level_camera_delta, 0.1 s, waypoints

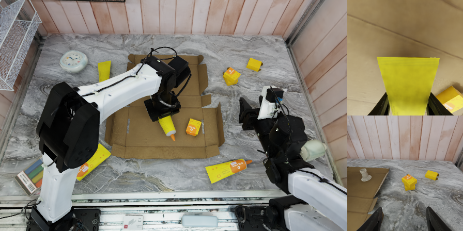R 261 555 339, -12 21 97, 99 3 12, 60. L -15 653 329, 4 100 1, 92 -4 38, 47. Camera 702, 3 89 45, 100 -3 0

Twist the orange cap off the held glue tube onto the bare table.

R472501489493490505500 L505466505497490486490
